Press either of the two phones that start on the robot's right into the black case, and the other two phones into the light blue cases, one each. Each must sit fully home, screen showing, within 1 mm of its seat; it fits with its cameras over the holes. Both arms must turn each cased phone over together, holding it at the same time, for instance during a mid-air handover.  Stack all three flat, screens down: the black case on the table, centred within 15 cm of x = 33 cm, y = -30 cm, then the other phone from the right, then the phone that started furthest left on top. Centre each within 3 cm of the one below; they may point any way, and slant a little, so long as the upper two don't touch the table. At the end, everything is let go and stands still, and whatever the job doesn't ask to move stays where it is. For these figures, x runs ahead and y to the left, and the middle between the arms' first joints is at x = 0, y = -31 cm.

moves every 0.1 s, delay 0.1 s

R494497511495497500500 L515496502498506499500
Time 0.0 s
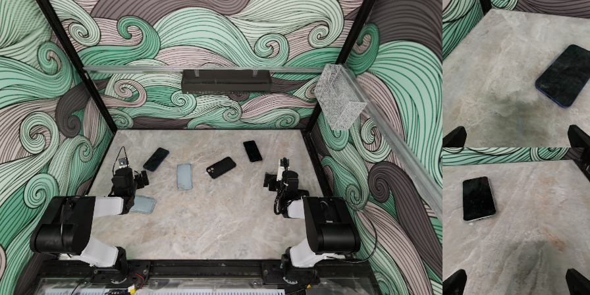C550 R568703385504548588600501494093 L402702385474550582596501529093

R488494523490495500500 L530492505496512499500
R487491528490494500500 L534490506495513499500
R482492531488492500500 L538484510496515499500
R480502526483490499500 L539484509494516499500
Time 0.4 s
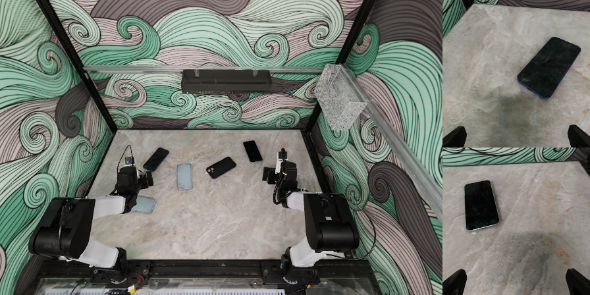C550 R566699393502554584600501497093 L411701387485554582598500518093

R482506522483491499500 L535488507494515500500
R481505523483490499500 L538489506493517500500
R480507523482490498500 L540491505493518501500
R481507521484491498500 L537491505494516501500
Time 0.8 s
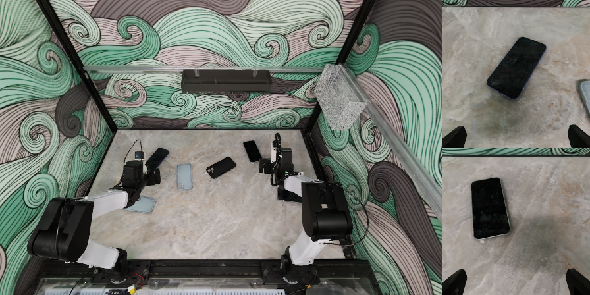C550 R562700403496566575600500505093 L423699389499560580600500502093

R480506522484490498500 L539492505494517501500
R480508521482490498500 L540495505492517502500
R483507519484491498500 L536498505492516502500
R481510520484490498500 L538499505492517502500
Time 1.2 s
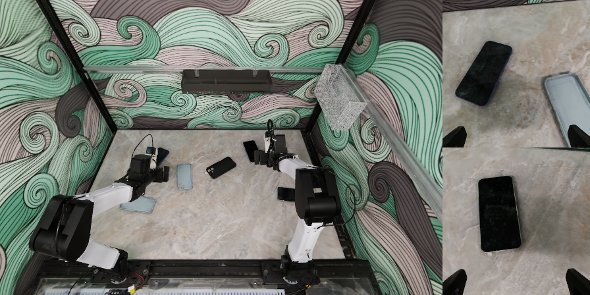C550 R557701413492576565599499512093 L436696391512563576599499485093

R480513518482490498500 L540500504491518503500
R482512517484491498500 L536500503492516503500
R487509506488493499500 L539499503493517503500
R493506493491495499500 L539500502492518503500
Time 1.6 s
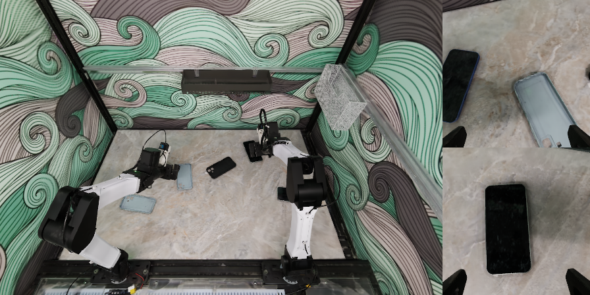C550 R552703421490583555598499519093 L448695393522568569595499470093

R496503492494496500500 L535501503493516503500
R496500496497497500500 L538501503493517504500
R495498500 L540502502493518505500
R495497501 L535502502493516504500
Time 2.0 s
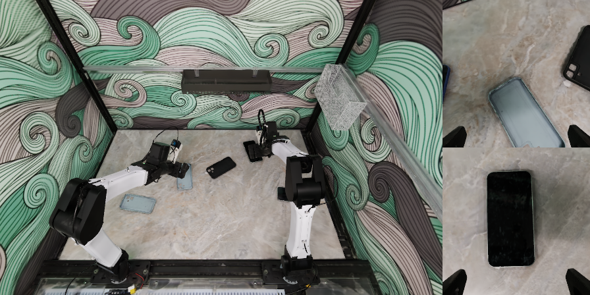C550 R552705418490586550598499521093 L459695395531573561589499455093

R496497501 L537503501493518504500
R497499501 L538504501492518505500
R498501500 L535504501493517505500
L537505499493518505500
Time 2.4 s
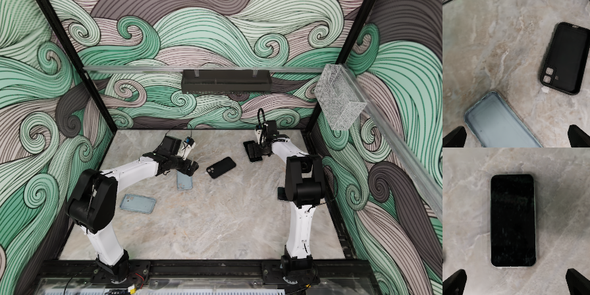C550 R552704419489586550597500522093 L472695397538577551581499441093

L533507497493517506500
L532507499494516505500
L522506497495512504500
L518506495495511504500
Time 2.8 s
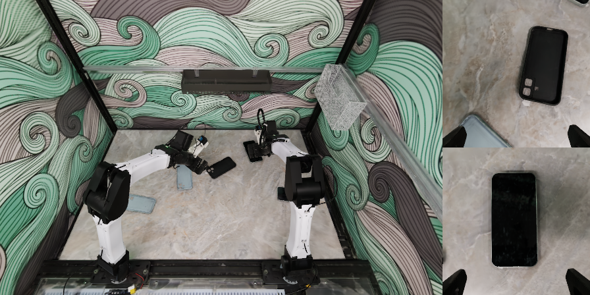C550 R551704419488586550597500523093 L482697398542580542572500430093

L515505496495510504500
L517504499496509503500
L516505497496509503500
L513505496496508503500
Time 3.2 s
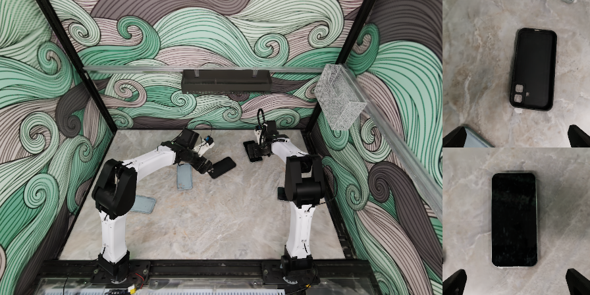C550 R551704419488586550597500523093 L487698399543582537566499425093

L512504496497507503500
L511503497497506502500
L511503497497506502500
L511504497497506502500
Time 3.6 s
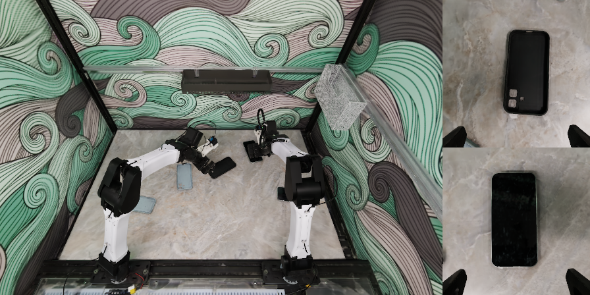C550 R551704419488586550597500523093 L490698399543584534563499422093

L508504497497505502500
L505503496497504502500
L503502496498503501500
L502501496498503501500
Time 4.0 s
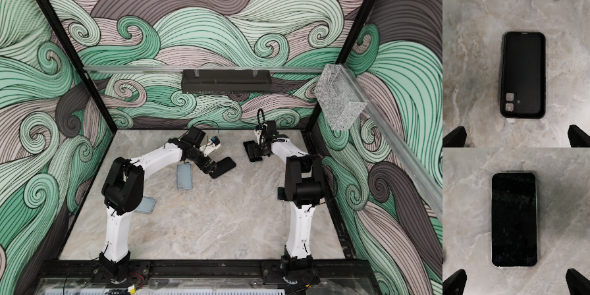C550 R551704419488586550597500523093 L491699399543584532561499421093

L502502497
L502501497
L502501498
L501502498
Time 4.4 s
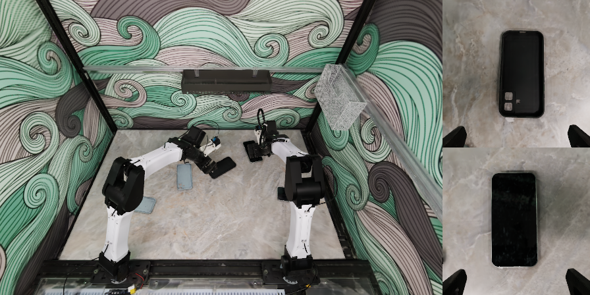C550 R551704419488586550597500523093 L491699399543585531560499420093

L501502498
hold
hold
hold
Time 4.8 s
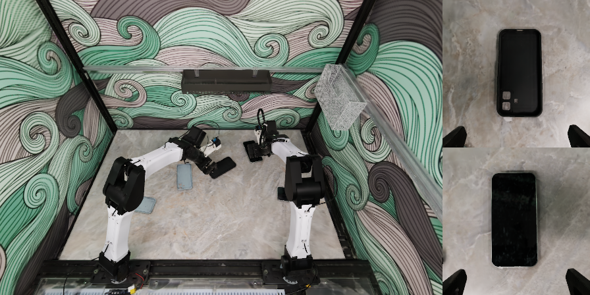C550 R551704419488586550597500523093 L492699398543585530559498419093

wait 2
L510509507501500499500
L519519512502501499500
L527528517503501498500
L522522514503500498500
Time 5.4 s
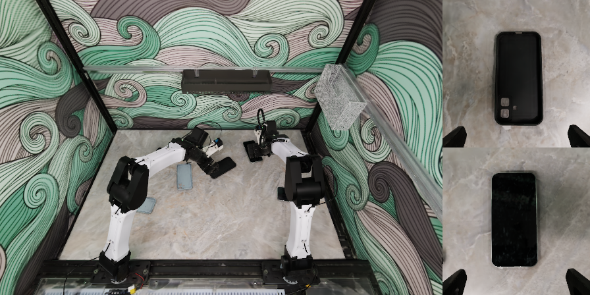C550 R551704419488586550597500523093 L496705400543586528557498418093

L519517515503499498500
L517510518504499498500
L517508520504498497500
L515511515503498498500
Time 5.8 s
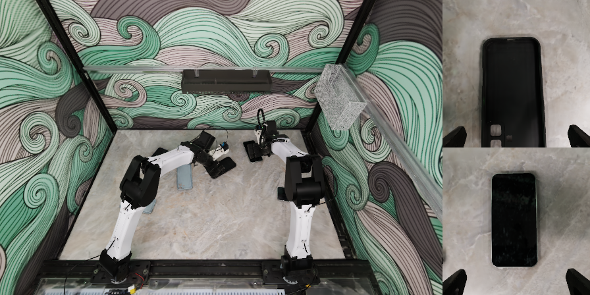C550 R551704419488586550597500523093 L502711403545585528556499417093

L509510510502498499500
L507508508
L505505509502497499500
L505504510502497499500
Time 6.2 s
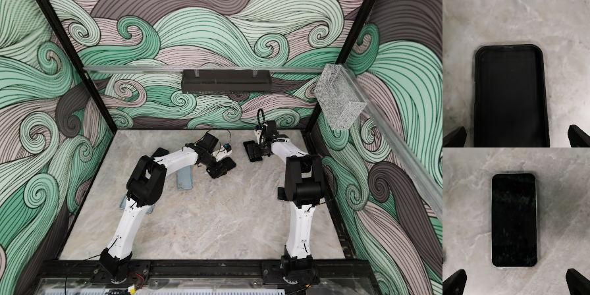C550 R551704419488586550597500523093 L504716404545585528555498416093

L505505509501497500500
L504506508
L503507506
L501508505
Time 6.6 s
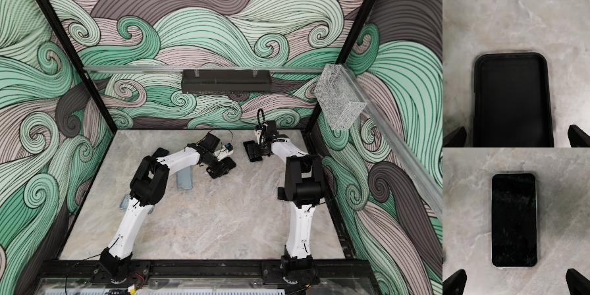C550 R551704419488586550597500523093 L506718406545585528555498416093

L500505504
L500502505
L500499504
L500499504
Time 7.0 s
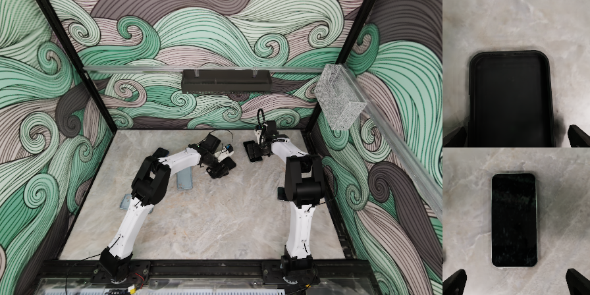C550 R551704419488586550597500523093 L507719406545585528555498417093

L500500504
L499500504
L499500504
L500500503
L500500502
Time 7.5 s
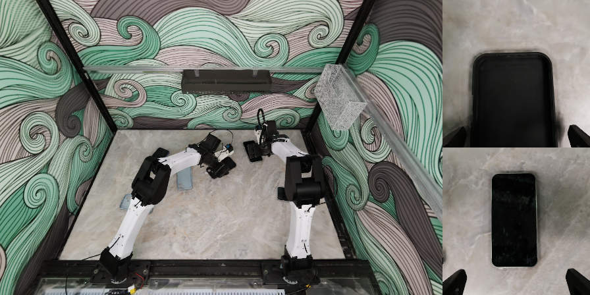C550 R551704419488586550597500523093 L506719407544585529557499418093

hold
hold
hold
hold
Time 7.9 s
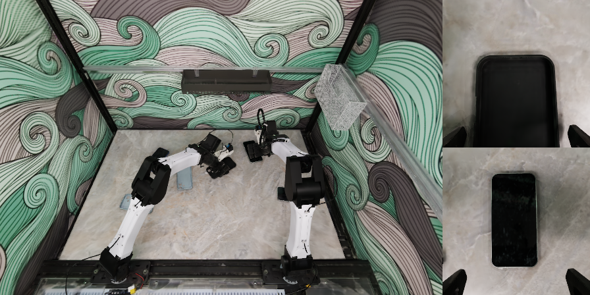C550 R551704419488586550597500523093 L507719407544585530557499418093

L499501499499500500463
L499501499499500500463
L500501499499500500481
L500501499499500500483
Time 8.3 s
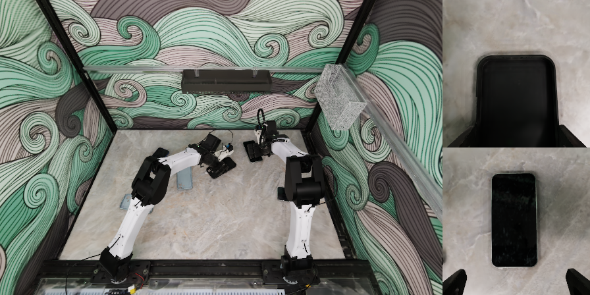C550 R551704419488586550597500523093 L507719407544585530557499418073

L500501499499500500483
L500501499499500500483
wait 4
L499486499501501499490
L499471498504501498490
L500463498505502497490
L499453494506505496490
L500444491507509495490
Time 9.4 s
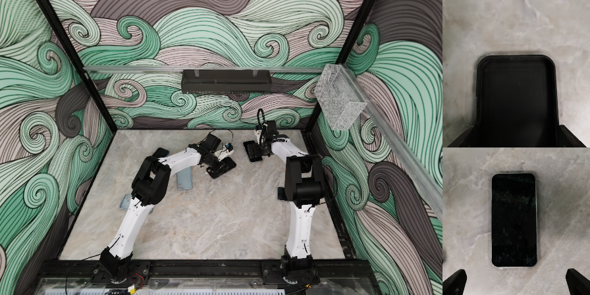C550 R551704419488586550597500523093 L506718406544585529557499418073

L500446486507515495490
L501453482507520496490
L500469475505525498490
L498480470504528500490
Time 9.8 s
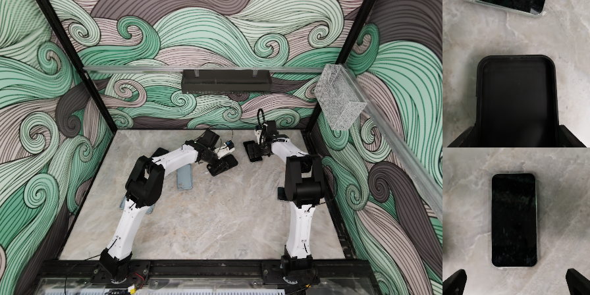C550 R551704419488586550597500523093 L508708402551582525544500410073

L497486468503530501490
L496486468504531500490
L496484469504531499490
L495485469504531499490
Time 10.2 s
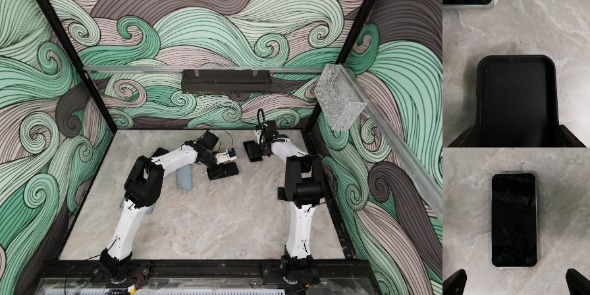C550 R551704419488586550597500523093 L508710393554584509518499402073

L495487468504531499490
L495490468504532499490
R496508512501500500500 L496492472503528498490
R493515524502500501500 L497495475502525498490
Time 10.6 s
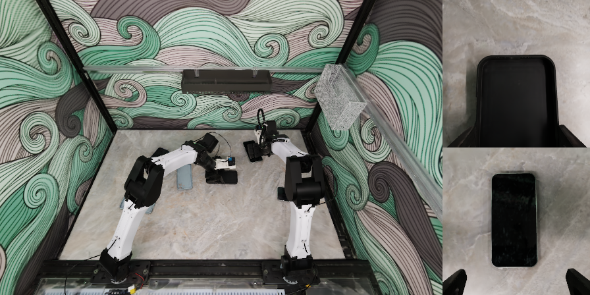C550 R551704419489586550597500523093 L507712385553584495491501400073

R490522534 L499497478502522498490
R491518525 L500496484501516498490
R492515521 L500502486500513499490
R493512518 L499507487498511500490
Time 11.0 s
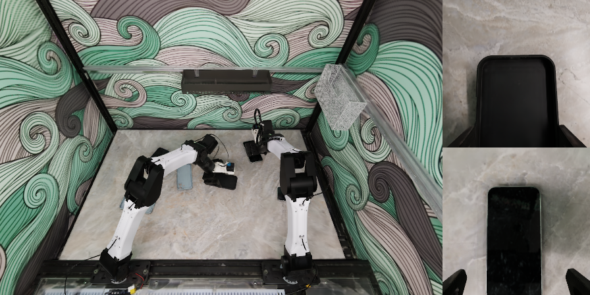C550 R549711427488586550597500524093 L506712381553584489476503403073

R494511521 L499509487498510500490
R494515516 L500508487498509500490
R495513510 L500503489498508499490
R496511507 L501502490498506499490
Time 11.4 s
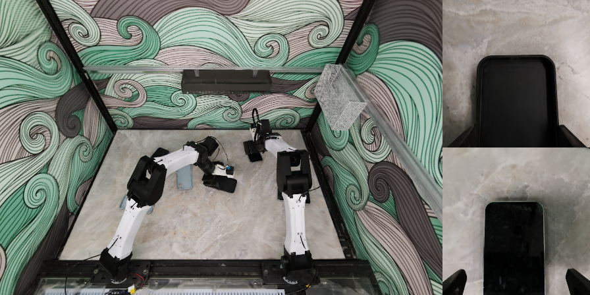C550 R548715433488585551597499524093 L506716380551585486470502405073

R497509507 L501503491497505499490
R497509507499501500500 L501503492497504499490
R497510507 L501504492497504499490
R497511505 L501504492497504499490
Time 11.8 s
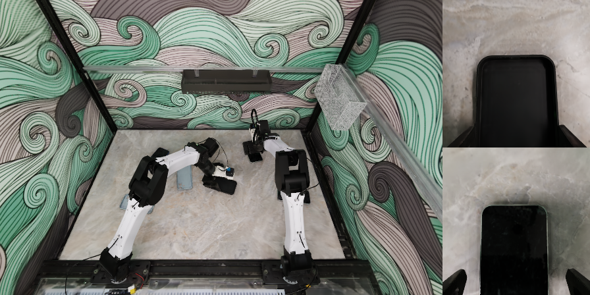C550 R548717435488585552597499524093 L506718380550585484468501405073

R497512503 L501503492497504499490
R497510502 L501502493497503499490
R497507502 L500501492497503499490
R498504501 L500501492498503500490
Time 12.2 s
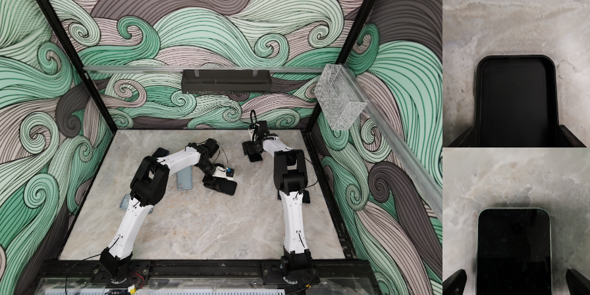C550 R547720436489585551597499524093 L506719380550585483467500405073

R498502501 L500501492498503500490
R498503501 L500501492498503500490
R498503500 L499501492498503500490
R499503499 L499501493498502500490
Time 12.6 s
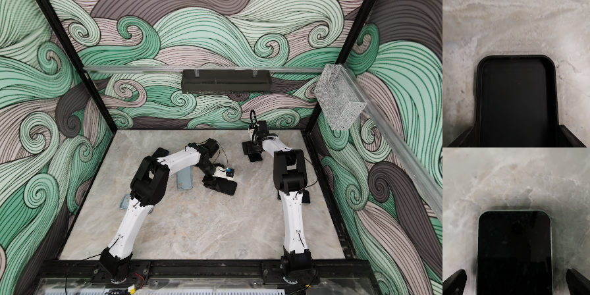C550 R547720436488585551597499523093 L506719380550585483467500406073

R500503499 L499501493
L499501495
L499501496
L499501498
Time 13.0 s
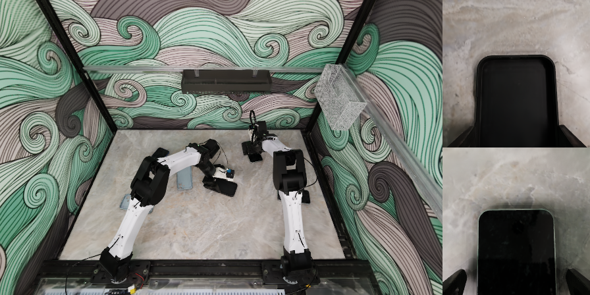C550 R547720436488585551597500523093 L506719378550585481465499406073

hold
hold
hold
R500500499499499500462 L500500499499500500520
R500500499499499500462 L500499500500500500520
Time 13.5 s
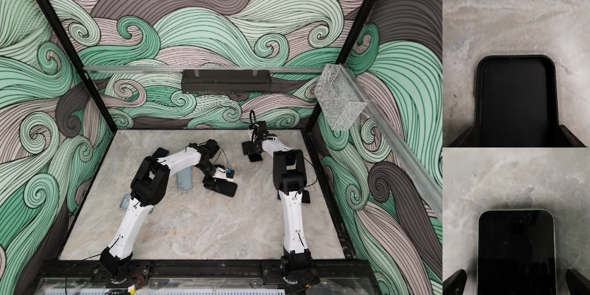C550 R547720436488585551597500523076 L506719378550585481465499406077

R500500499499500500480 L500499500500500500516
R500500499499499500485
R500500499499499500485 L501486502503500499500
R500500499499499500485 L501474502505500497500
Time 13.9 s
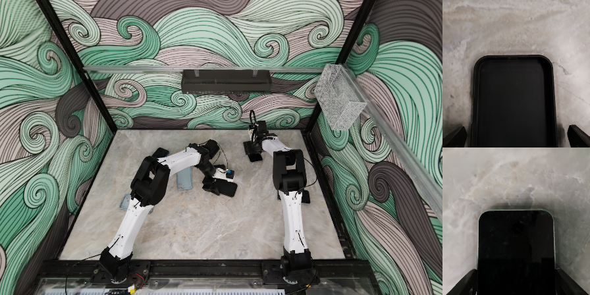C550 R547720436489586550597500523071 L506719377550584480465498406092

R499481499503499501490 L501457502508500495500
R499461500507499501490 L502439504512500493500
R496448494509497502490 L503426507514498489500
R493434488510494502490 L501424507514497486500
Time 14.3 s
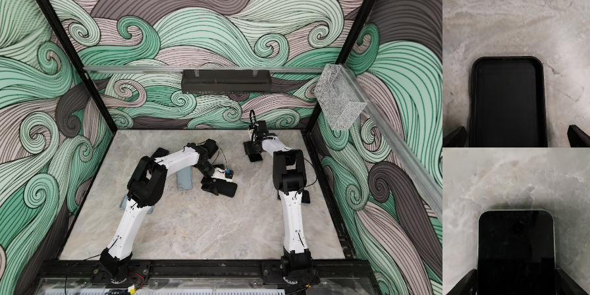C550 R547720435489586549597500523071 L505711376552584483465503406092

R488428480511489502490 L495436505511494484500
R483429477512485502490 L491448504509491482500
R485446480510486502490 L493461508507491485500
R481461476507484502490 L492462511507490483500
